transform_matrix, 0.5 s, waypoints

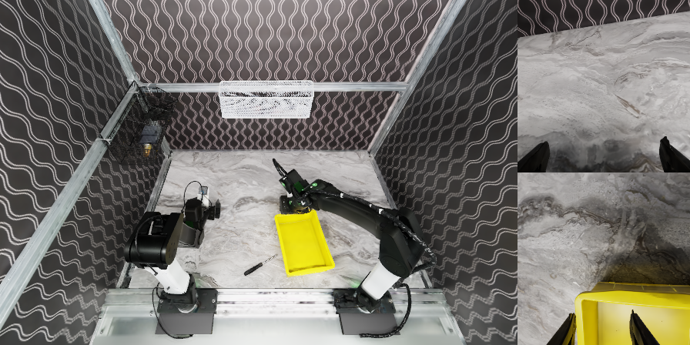R 308 -51 129, 32 22 -92, 13 -97 -19, 46. L 380 290 65, 90 -1 -44, -7 -99 -10, 93. Camera -122 57 889, 63 0 -78, 0 -100 0
right matrix: 0.940 0.127 0.317 0.308 0.056 -0.973 0.222 -0.051 0.337 -0.191 -0.922 0.129; gripper: 0.046
left matrix: 0.435 -0.067 0.898 0.380 -0.123 -0.992 -0.014 0.290 0.892 -0.104 -0.440 0.065; gripper: 0.093

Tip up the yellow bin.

right matrix: 0.988 0.129 0.082 0.230 0.123 -0.989 0.077 -0.033 0.092 -0.066 -0.994 0.123; gripper: 0.045
